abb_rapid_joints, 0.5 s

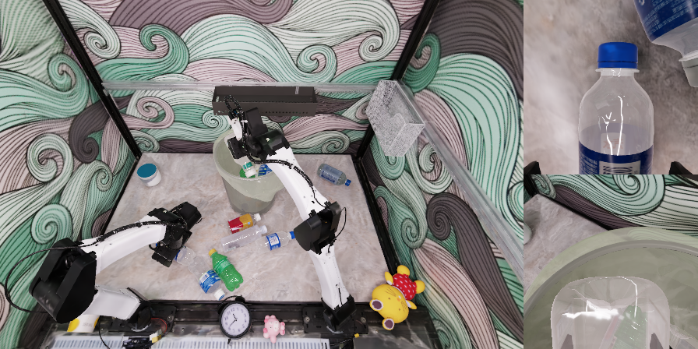R joints 33 128 145 -56 -2 1, 486 20 313, 65 45 -62, 56 -83 -2, 51. L joints -29 82 48 -59 -19 -98, 206 248 63, 12 30 -95, 92 -39 -1, 87. Camera -127 -71 879, 64 0 -76, 1 -100 0
T_ROB_R: MoveAbsJ [33.1,128.0,144.6,-55.8,-1.6,0.6], vmax, fine, tool0;
T_ROB_R: g_MoveTo 51.0;
T_ROB_L: MoveAbsJ [-29.0,82.2,47.7,-58.8,-18.5,-97.8], vmax, fine, tool0;
T_ROB_L: g_MoveTo 87.0;

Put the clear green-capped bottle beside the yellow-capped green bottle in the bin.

T_ROB_R: MoveAbsJ [32.9,134.7,140.2,-53.4,0.0,18.4], vmax, fine, tool0;
T_ROB_R: g_MoveTo 43.7;
T_ROB_L: MoveAbsJ [-27.3,85.0,44.9,-52.1,-18.7,-95.2], vmax, fine, tool0;
T_ROB_L: g_MoveTo 87.5;
